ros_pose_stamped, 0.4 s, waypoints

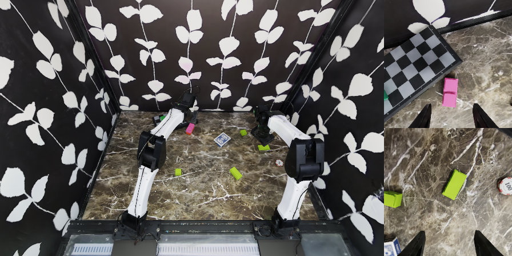R 419 -315 112, 19 -25 -95, -86 -51 -4, 59. L 560 79 137, 56 -16 -81, -27 -96 0, 51. Camera -136 81 884, 64 -1 -77, 0 -100 2
right_pose: {position: {x: 0.4191, y: -0.3151, z: 0.1123}, orientation: {x: 0.855, y: -0.493, z: 0.147, w: 0.064}}
right_gripper: {position: 0.0593}
left_pose: {position: {x: 0.5601, y: 0.0791, z: 0.1366}, orientation: {x: 0.943, y: -0.130, z: 0.305, w: 0.043}}
left_gripper: {position: 0.0514}

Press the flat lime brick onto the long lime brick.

right_pose: {position: {x: 0.4369, y: -0.3509, z: 0.0789}, orientation: {x: 0.758, y: -0.631, z: 0.126, w: 0.111}}
right_gripper: {position: 0.0592}
left_pose: {position: {x: 0.5547, y: 0.0797, z: 0.1246}, orientation: {x: 0.947, y: -0.135, z: 0.289, w: 0.041}}
left_gripper: {position: 0.0519}
